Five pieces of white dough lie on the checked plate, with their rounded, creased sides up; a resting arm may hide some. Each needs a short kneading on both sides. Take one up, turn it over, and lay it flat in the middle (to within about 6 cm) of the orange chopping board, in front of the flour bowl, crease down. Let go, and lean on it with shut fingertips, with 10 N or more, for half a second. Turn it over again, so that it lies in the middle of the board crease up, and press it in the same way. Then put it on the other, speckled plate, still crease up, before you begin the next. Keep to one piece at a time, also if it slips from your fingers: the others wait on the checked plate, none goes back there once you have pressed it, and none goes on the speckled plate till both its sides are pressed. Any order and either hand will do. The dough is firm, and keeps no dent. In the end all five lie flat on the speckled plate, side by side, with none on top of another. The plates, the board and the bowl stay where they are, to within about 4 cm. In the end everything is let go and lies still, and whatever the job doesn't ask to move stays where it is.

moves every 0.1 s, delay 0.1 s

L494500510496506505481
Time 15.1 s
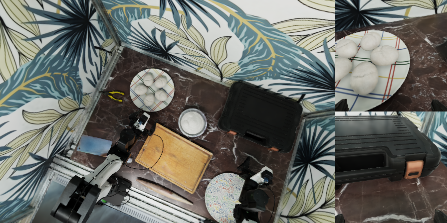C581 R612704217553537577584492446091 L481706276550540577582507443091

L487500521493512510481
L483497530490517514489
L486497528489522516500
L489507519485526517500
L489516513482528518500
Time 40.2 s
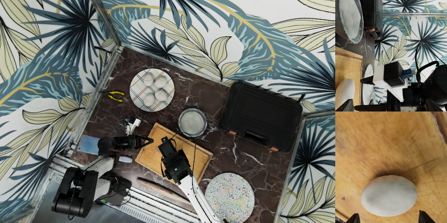C581 R511709222499600500590501545057 L486689244600500505500400501079

R504531494496500498486
R506537491493500496486
R508542488490500494486
R510550483487500493486
R512555480485500492486
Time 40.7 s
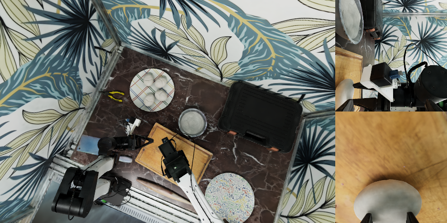C581 R512714221500600499590500545032 L486689244600500505500400501079

R514560477484500491486
R514559478484500491486
R514559477484500491488
R513559477484500491491
R513559477484500491493
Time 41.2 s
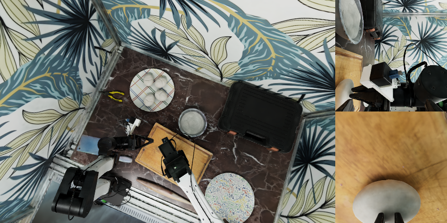C581 R512714221501600499590499545008 L486689244600500505500400501079

R513559477484500491495
R513559477484500491500
R509544484488500494500
R505530491492500497500
R502515496497500499500
R498501502501500502500
R499490502
R498479501
R499481501
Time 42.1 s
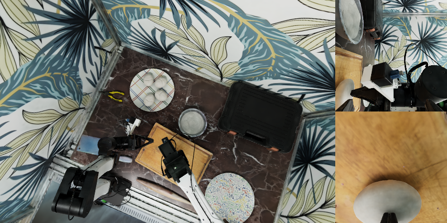C581 R512713221500600500590500545000 L486689244600500505500400501079

R500487499
R503497495
R502499494
R502499496
R501499497
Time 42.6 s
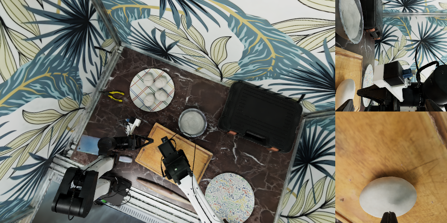C581 R512709222500600501590500545000 L486689244600500505500400501079

R501499498
R501499498
hold
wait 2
R500501499500500500540
R500504499500500500540
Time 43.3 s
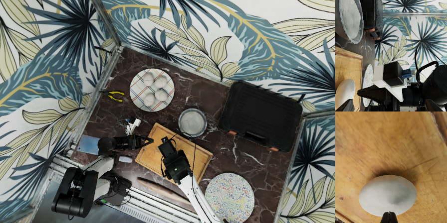C581 R512709222500600500590500545007 L486689244600500505500400501079

R500506499500500500540
R499508499500500500540
R498508501501500501540
R497508503501500501527
R497512503501500501510
